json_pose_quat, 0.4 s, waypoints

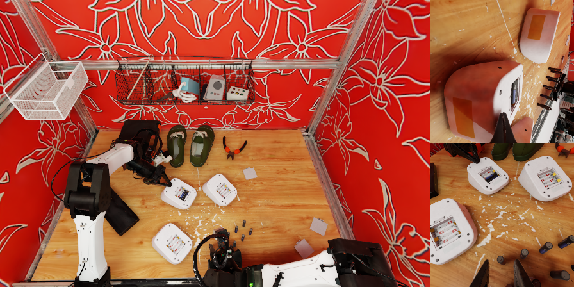R 135 -48 85, 78 36 -51, 36 -93 -12, 25. L 386 144 67, -14 -70 -70, -31 -64 71, 0. Camera -110 -45 873, 67 0 -75, 0 -100 0
{"right": {"position": [0.135, -0.048, 0.085], "rotation": [0.141, -0.861, -0.129, -0.472], "gripper": 0.025}, "left": {"position": [0.386, 0.144, 0.067], "rotation": [0.390, 0.905, -0.171, -0.005], "gripper": 0.000}}

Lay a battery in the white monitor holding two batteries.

{"right": {"position": [0.115, -0.061, 0.091], "rotation": [0.120, -0.780, -0.146, -0.596], "gripper": 0.026}, "left": {"position": [0.380, 0.152, 0.051], "rotation": [0.368, 0.914, -0.169, -0.020]}}
